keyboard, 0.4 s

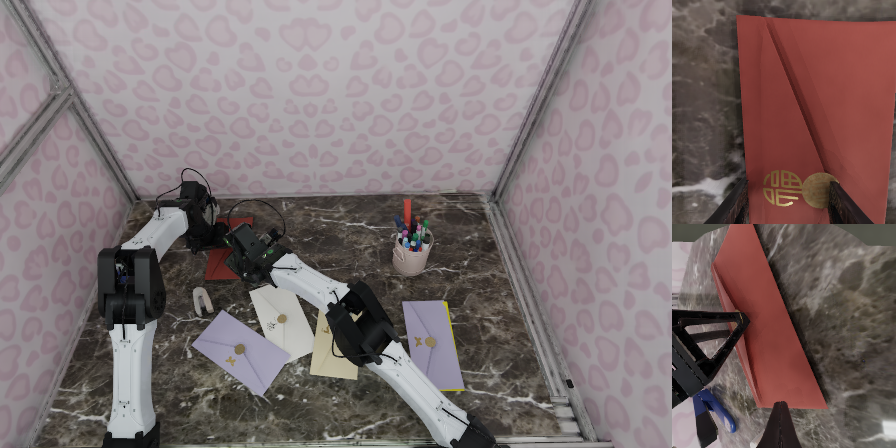R -261 869 564, -50 74 45, 66 66 -36, 0. L -340 898 653, 13 95 30, 99 -14 2, 55. Camera 917, 0 78 63, 100 0 0

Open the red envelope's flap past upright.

R> a7 f29 L> x2
